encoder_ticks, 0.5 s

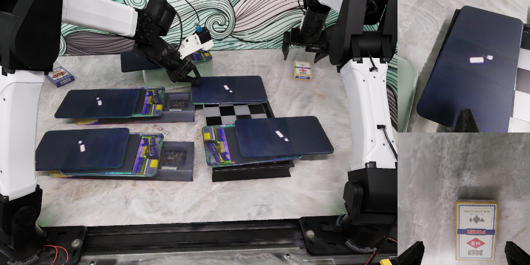R joints -5 150 142 -65 2 9, 567 -358 58, 30 -6 -95, -24 -97 -2, 90. L joints -28 123 92 -26 29 36, 419 -20 88, 18 -66 -73, -96 -28 2, 0. Camera -218 -13 508, 71 -1 -70, -3 -100 -2
1991,3750,3665,1303,2073,2151,90,1727,3443,3094,1747,2383,2453,0

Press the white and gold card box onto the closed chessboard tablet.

1979,3745,3671,1315,2084,2137,90,1727,3443,3094,1747,2383,2453,0
